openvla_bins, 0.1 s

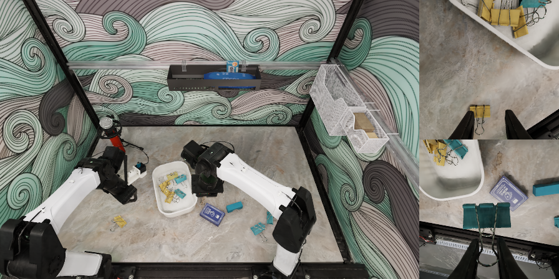R -20 194 764, -14 62 78, 99 2 16, 18. L -303 219 831, 18 56 81, 78 42 -46, 37. Camera 893, 0 -66 -75

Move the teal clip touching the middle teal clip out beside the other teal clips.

139 131 127 129 128 125 0 134 123 131 125 131 129 102
